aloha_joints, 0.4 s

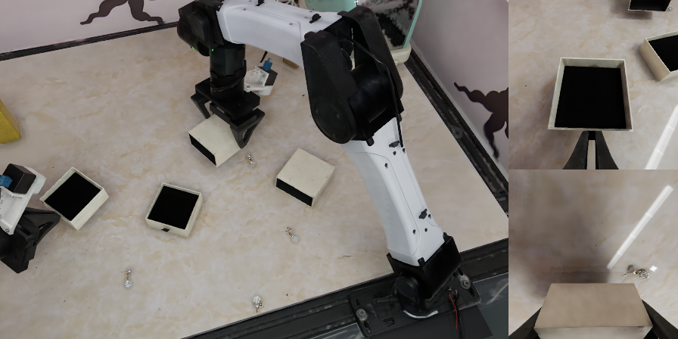R joints 26 133 114 -77 -8 86, 379 -101 50, -15 9 -98, -88 -47 8, 78. L joints 5 72 26 -8 39 42, 277 222 64, 50 -58 -64, -77 -64 -2, 9. Camera -107 -4 700, 50 -16 -85, -29 -96 0
[0.086, 1.255, 0.449, -0.142, 0.683, 0.739, 0.09, 0.460, 2.317, 1.997, -1.340, -0.148, 1.503, 0.83]

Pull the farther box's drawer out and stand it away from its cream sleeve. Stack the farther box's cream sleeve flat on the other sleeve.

[0.337, 1.158, 0.394, -0.409, 0.796, 1.010, 0.06, 0.404, 2.093, 1.734, -1.255, -0.145, 1.386, 0.78]
